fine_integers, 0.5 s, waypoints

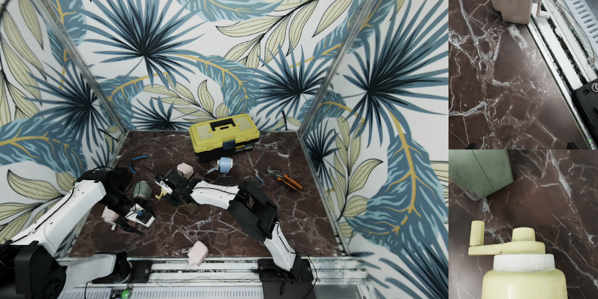R 284 166 57, 27 55 -79, 87 -48 -4, 47. L 136 213 138, -29 -49 -82, -90 44 5, 64. Camera -42 -63 801, 62 -2 -78, -1 -100 1
28367,16560,5738,-23146,-13447,-7620,4687,13630,21303,13770,13824,-21700,3683,6373

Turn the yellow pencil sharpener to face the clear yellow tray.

29630,17035,5161,-23268,-13207,-8442,213,13643,21309,13780,13846,-21686,3688,6432
